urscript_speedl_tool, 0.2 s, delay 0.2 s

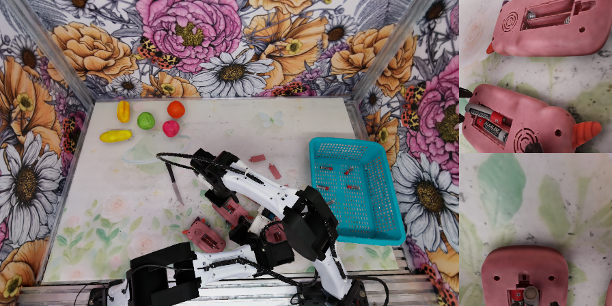R -13 795 259, 0 100 0, 65 0 76, 20. L 50 808 192, -15 59 79, 76 58 -29, 0. Camera 843, 1 88 48, 100 -1 0

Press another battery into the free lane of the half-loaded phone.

speedl(in_tool([-0.002, -0.001, -0.001, 0.00, 0.00, 0.00]), a=5) # right
rq_move(198) # right
speedl(in_tool([0.000, 0.000, 0.000, 0.00, 0.00, 0.00]), a=5) # left
rq_move(255) # left
